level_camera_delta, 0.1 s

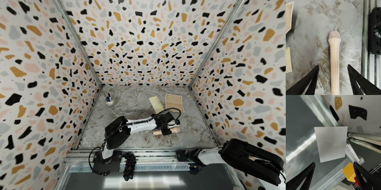R 574 702 -188, 27 96 -9, 77 -27 -57, 94. L 215 707 236, 54 84 8, 14 1 -99, 70. Camera 794, 1 77 64, 100 -1 0

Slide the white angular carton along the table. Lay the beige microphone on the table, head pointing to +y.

R500500500500500500501 L498502499499499501501
